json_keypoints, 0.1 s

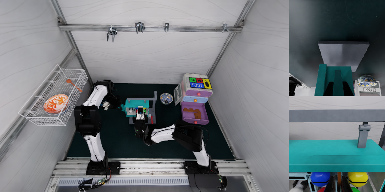R 330 78 175, 100 0 -3, 0 -100 -1, 12. L 363 226 145, -2 -42 -91, 100 0 -2, 10. Camera -125 64 865, 64 -2 -76, -1 -100 1
{"right": {"points": [209.6, 77.7, 178.0, 329.5, 94.3, 175.0, 329.6, 62.2, 174.7]}, "left": {"points": [365.2, 276.6, 253.5, 378.1, 226.3, 144.3, 348.0, 226.4, 144.8]}}

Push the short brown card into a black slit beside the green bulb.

{"right": {"points": [215.7, 78.1, 177.5, 335.6, 93.7, 174.9, 335.6, 62.8, 174.5]}, "left": {"points": [365.2, 276.6, 253.5, 373.0, 226.3, 144.4, 353.0, 226.3, 144.7]}}
